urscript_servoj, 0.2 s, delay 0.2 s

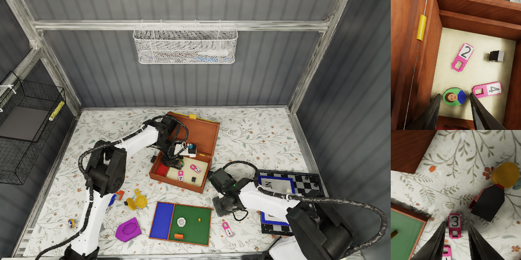R joints 37 82 36 -33 4 19, 202 -163 14, 20 7 -98, 31 -95 0, 41. L joints -28 136 110 -55 24 68, 401 14 21, -8 -42 -90, -99 14 2, 53. Camera -122 -49 882, 63 -1 -77, -2 -100 0
servoj([0.6385, 1.4293, 0.6356, -0.5695, 0.0756, 0.3303]) # right
rq_move(146) # right
servoj([-0.4810, 2.3804, 1.9202, -0.9659, 0.4227, 1.1910]) # left
rq_move(113) # left

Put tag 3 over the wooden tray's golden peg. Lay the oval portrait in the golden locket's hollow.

servoj([0.6418, 1.4460, 0.6353, -0.5517, 0.0763, 0.3344]) # right
rq_move(255) # right
servoj([-0.4810, 2.3799, 1.9199, -0.9642, 0.4111, 1.1899]) # left
rq_move(220) # left
